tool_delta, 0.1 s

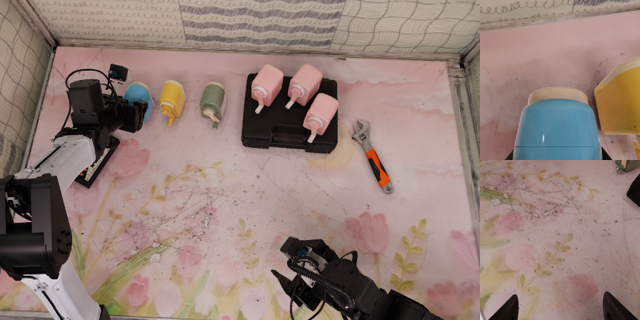R 95 763 82, -60 64 48, 62 -1 78, 69. L -263 846 468, 24 66 71, 96 -5 -28, 56. Camera 911, 0 94 35, 100 0 0

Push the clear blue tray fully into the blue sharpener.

R500500500500500500501 L503475505509507499459
